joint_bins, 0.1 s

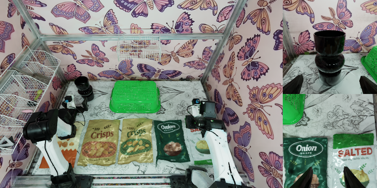R joints -9 61 50 -46 -5 -8, 276 -332 176, 55 1 -84, 2 -100 0, 55. L joints 12 118 35 82 17 1, 467 358 130, 100 -7 -1, -7 -100 0, 94. Camera -112 -54 895, 63 0 -78, -1 -100 0

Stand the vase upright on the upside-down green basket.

128 128 128 128 128 128 153 128 128 129 127 128 128 255
